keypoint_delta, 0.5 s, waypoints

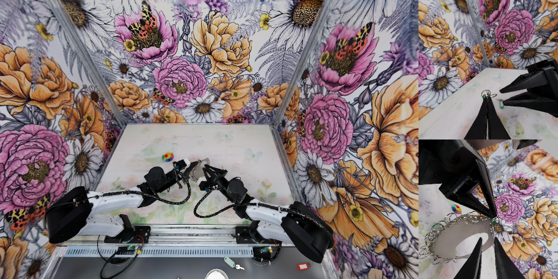R -17 666 389, -68 -6 73, 45 -82 35, 20. L -67 639 397, 80 -1 59, 58 26 -78, 2. Camera 875, 0 76 65, 100 0 0

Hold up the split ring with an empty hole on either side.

R493491509498500499502493501 L500500500497499503503501497
